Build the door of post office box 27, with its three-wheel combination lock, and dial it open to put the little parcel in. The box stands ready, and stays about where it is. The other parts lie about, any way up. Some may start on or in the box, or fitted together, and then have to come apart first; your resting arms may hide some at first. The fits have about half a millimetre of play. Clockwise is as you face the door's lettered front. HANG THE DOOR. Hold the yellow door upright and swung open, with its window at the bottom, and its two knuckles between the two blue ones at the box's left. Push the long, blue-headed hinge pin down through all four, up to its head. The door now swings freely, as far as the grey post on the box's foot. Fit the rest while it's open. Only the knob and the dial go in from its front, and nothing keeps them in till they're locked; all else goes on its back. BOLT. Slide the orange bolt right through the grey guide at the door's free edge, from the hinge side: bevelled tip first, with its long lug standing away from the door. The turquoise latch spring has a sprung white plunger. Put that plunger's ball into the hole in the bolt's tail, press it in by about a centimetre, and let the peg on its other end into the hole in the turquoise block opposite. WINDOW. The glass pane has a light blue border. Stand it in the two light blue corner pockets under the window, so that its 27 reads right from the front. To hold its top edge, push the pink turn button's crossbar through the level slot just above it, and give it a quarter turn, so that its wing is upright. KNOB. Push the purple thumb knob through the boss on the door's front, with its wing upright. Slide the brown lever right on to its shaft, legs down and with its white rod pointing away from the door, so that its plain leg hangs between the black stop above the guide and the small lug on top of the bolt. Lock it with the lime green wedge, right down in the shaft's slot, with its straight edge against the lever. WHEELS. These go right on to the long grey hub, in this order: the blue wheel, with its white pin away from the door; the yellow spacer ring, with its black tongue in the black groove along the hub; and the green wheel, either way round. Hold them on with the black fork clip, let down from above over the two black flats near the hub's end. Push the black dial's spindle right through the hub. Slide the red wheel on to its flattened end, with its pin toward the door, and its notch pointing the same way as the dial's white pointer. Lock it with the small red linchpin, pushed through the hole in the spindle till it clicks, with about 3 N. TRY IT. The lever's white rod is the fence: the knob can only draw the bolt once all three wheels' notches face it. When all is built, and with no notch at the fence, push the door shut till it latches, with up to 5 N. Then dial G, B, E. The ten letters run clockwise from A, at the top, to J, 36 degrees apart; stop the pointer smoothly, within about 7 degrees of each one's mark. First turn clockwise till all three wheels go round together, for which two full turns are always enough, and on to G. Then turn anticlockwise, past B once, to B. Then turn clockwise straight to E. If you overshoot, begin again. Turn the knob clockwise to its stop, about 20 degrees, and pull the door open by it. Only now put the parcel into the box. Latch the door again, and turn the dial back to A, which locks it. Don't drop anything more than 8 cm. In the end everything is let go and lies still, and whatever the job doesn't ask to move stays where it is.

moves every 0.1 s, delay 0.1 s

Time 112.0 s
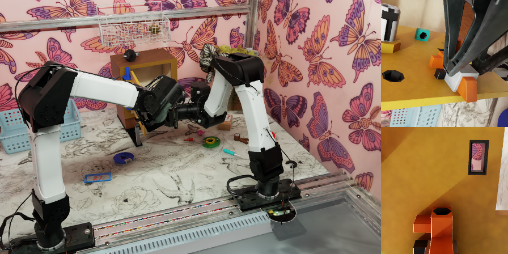C531 R464639508402500482500600500030 L462631494471546584544584469003

R501498507501504501500
R501498507501503501500
R502499507500503501500
R502498508500503501500
R505498509500504501500
R508498509500504501500
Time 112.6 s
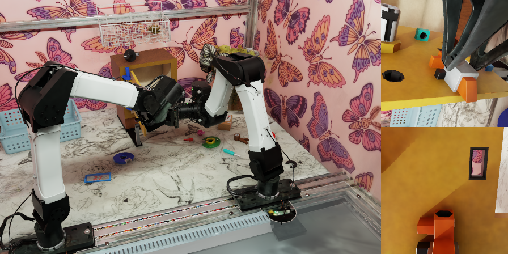C531 R465639510401500484500600500030 L462631494471546584544584469003

R515499509500505500500
R521499508499505500500
R526500506497506497507
R527501504495507495507
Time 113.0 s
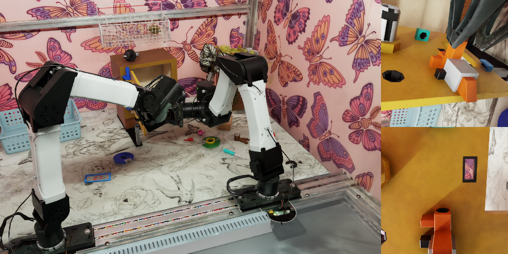C531 R471639513400500491501600499033 L462631494471546584544584469003

R526506500491510491500
R524511498487512488500
R523518498484515485500
R523522499482516484500
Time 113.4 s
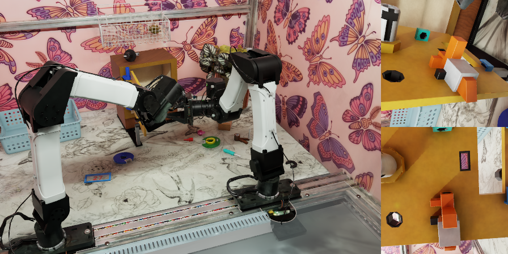C531 R479637512400508501508599492037 L462631494471546584544584469003

R524525500480517483500
R525527500479518482500
R526528499478518482500
R527529498478518482500
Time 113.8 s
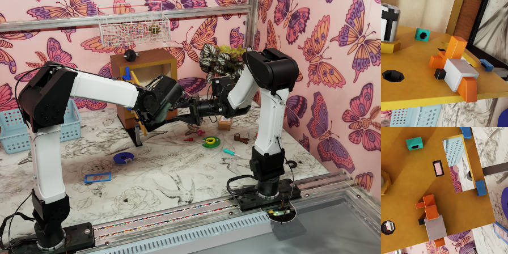C531 R486640512404523516518595475037 L462631494471546584544584469003

R528530497478518481500
R528530496477519481500
R529529495477519481500
R529528495476519482500
